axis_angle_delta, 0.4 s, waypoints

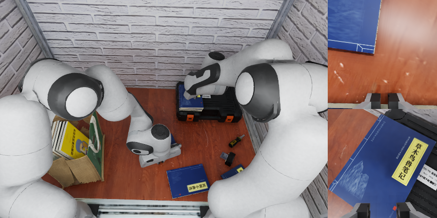R 574 -240 170, 13 8 -99, 53 -85 0, 29. L 260 -42 16, 1 -1 -100, -36 93 -2, 8. Camera -115 -40 891, 63 -1 -78, 1 -100 3

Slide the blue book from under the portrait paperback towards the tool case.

right position: 0.0 0.0 0.0; gripper: 3.0
left position: 2.9 0.4 0.0; rotation: 0.66 0.32 0.68 1.6; gripper: 0.8
